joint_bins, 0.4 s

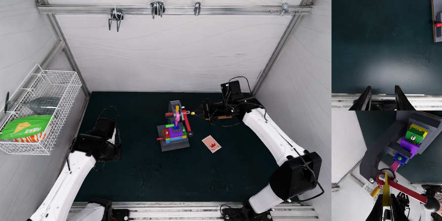R joints 16 92 88 -45 -37 97, 370 -90 269, 33 73 -60, -80 -12 -59, 10. L joints -12 60 60 -70 -4 -12, 214 272 180, 34 0 -94, 1 -100 0, 40. Camera -121 56 877, 64 -1 -77, -1 -100 1

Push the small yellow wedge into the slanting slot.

127 128 127 128 128 128 0 128 128 128 128 128 128 109
